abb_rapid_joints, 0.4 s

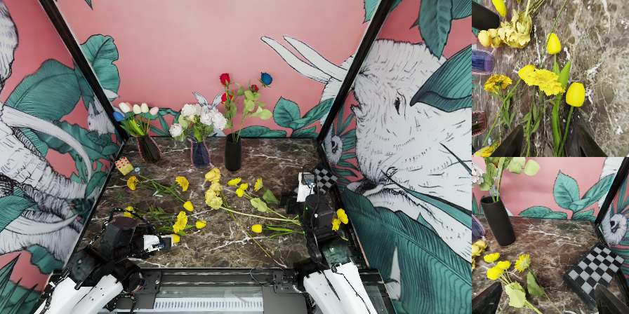R joints 16 29 36 -28 13 4, 247 -275 263, 94 2 -34, 2 -100 0, 94. L joints -28 17 26 -56 5 62, 135 212 127, 55 -41 -73, -82 -7 -57, 52. Camera -118 -53 882, 63 -2 -77, 0 -100 2
T_ROB_R: MoveAbsJ [15.9,28.7,36.1,-28.0,13.4,4.5], vmax, fine, tool0;
T_ROB_R: g_MoveTo 93.5;
T_ROB_L: MoveAbsJ [-28.0,16.8,26.1,-56.0,5.1,62.1], vmax, fine, tool0;
T_ROB_L: g_MoveTo 52.4;

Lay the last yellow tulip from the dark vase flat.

T_ROB_R: g_MoveTo 93.8;
T_ROB_L: MoveAbsJ [-19.2,14.2,29.6,-54.3,7.3,46.8], vmax, fine, tool0;
T_ROB_L: g_MoveTo 52.9;
